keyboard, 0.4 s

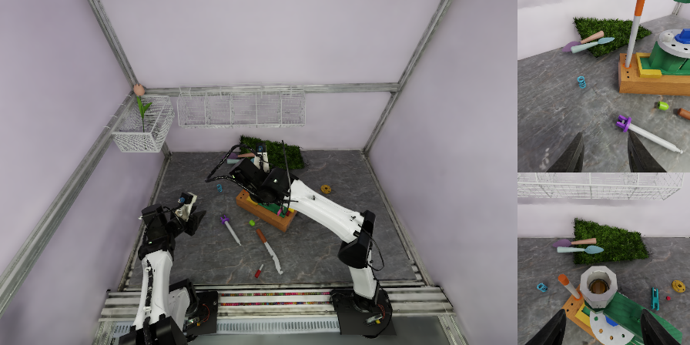R 10 579 479, 5 51 86, 100 -4 -3, 66. L -230 711 390, 43 46 78, 87 1 -49, 38. Camera 888, 0 78 63, 100 0 0

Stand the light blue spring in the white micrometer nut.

R> d18 r15 s36 k3 q1 j2 L> d7 f31 w44 k3 e1
